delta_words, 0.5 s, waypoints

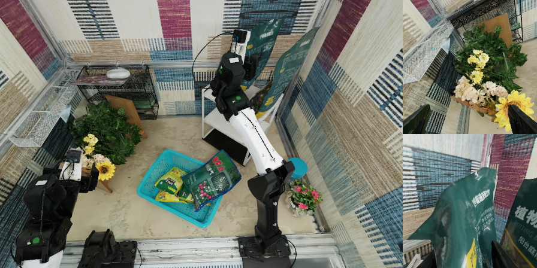R 164 324 601, 63 -13 77, 77 -7 -64, 55. L -419 543 303, -29 28 91, 87 48 13, 94. Camera 893, -1 78 62, 100 1 0

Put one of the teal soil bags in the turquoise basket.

R left 25 up 32 near 25 tipaway 4 ccw 5 tipright 1 close 40 L right 0 tipaway 0
